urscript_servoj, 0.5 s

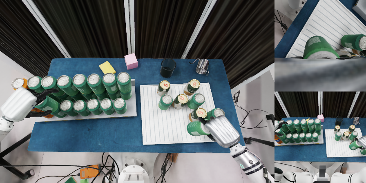R joints 17 -40 -7 -117 -103 73 -18, 297 -306 215, 14 32 -94, 78 54 30, 62, tips -26 85 132, -36 135 143, -42 84 99, -60 84 95, -65 80 62. L joints -26 -43 4 -89 103 90 -22, 368 316 322, 21 -64 -74, 66 -47 59, 89, tips 20 74 139, 30 151 143, 34 83 89, 46 79 72, 62 74 65. Camera 198 -12 861, 38 0 -93, 1 -100 0
servoj([0.2949, -0.6898, -0.1149, -2.0351, -1.7899, 1.2807, -0.3084]) # right
rq_move(99) # right
set_thumb([-0.026, 0.085, 0.132]) # right
set_index([-0.036, 0.135, 0.143]) # right
set_middle([-0.042, 0.084, 0.099]) # right
set_ring([-0.060, 0.084, 0.095]) # right
set_little([-0.065, 0.080, 0.062]) # right
servoj([-0.4543, -0.7445, 0.0707, -1.5557, 1.7955, 1.5777, -0.3860]) # left
rq_move(28) # left
set_thumb([0.020, 0.074, 0.139]) # left
set_index([0.030, 0.151, 0.143]) # left
set_middle([0.034, 0.083, 0.089]) # left
set_ring([0.046, 0.079, 0.072]) # left
set_little([0.062, 0.074, 0.065]) # left

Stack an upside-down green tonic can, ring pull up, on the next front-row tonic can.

servoj([0.2873, -0.9052, -0.0552, -1.9433, -1.8427, 1.4480, -0.1034]) # right
rq_move(218) # right
servoj([-0.4282, -0.9599, 0.0194, -1.6310, 1.7645, 1.6531, -0.3530]) # left
rq_move(9) # left
set_thumb([0.020, 0.075, 0.139]) # left
